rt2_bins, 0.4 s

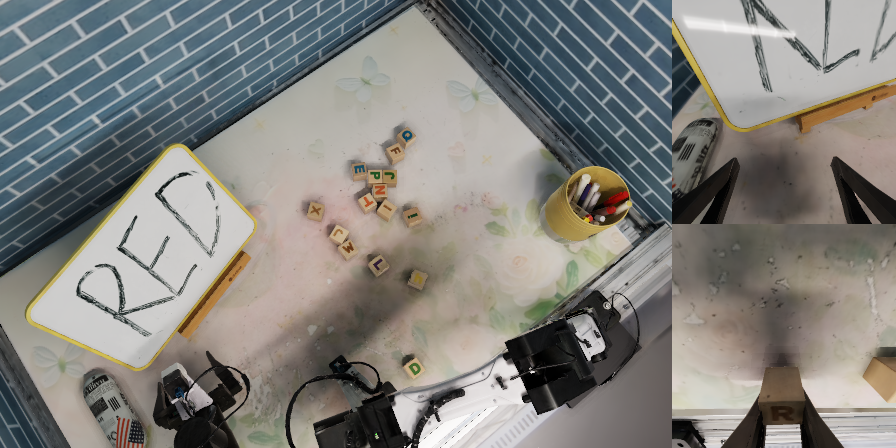R 119 79 28, 0 -2 -100, 2 -100 2, 29. L 377 305 73, 90 -5 -44, -7 -100 -3, 94. Camera 201 97 1107, 22 -16 -96, -61 -79 -1

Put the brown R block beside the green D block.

0 127 128 126 128 128 128 255 128 128 128 128 128 128 0
